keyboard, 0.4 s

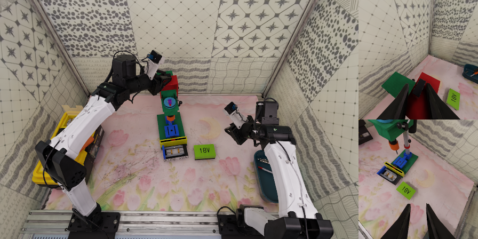R 204 620 424, -39 71 59, 76 -12 64, 31. L -56 482 577, 72 29 63, 63 10 -77, 35. Camera 883, 0 80 60, 100 0 0

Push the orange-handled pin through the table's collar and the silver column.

R> d51 f24 s15 k7 q2 l7 L> d3 f8 s18 i8 e3 j7 x1
